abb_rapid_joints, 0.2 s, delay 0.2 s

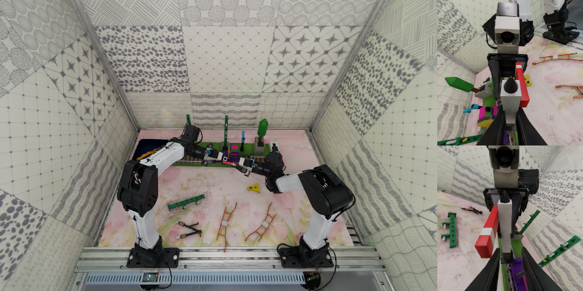R joints 22 105 42 63 -49 -32, 355 -19 188, 31 95 0, 82 -27 51, 35. L joints -20 107 82 -33 63 87, 349 21 204, -8 -93 -36, -83 26 -49, 16. Camera -135 44 878, 64 0 -76, 0 -100 0
T_ROB_R: MoveAbsJ [22.2,105.3,42.3,62.6,-49.5,-32.1], vmax, fine, tool0;
T_ROB_R: g_MoveTo 35.4;
T_ROB_L: MoveAbsJ [-20.2,107.5,82.0,-32.6,63.1,87.0], vmax, fine, tool0;
T_ROB_L: g_MoveTo 15.7;

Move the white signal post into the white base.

T_ROB_R: MoveAbsJ [25.1,108.0,45.5,59.9,-46.2,-32.4], vmax, fine, tool0;
T_ROB_R: g_MoveTo 36.0;
T_ROB_L: g_MoveTo 0.1;
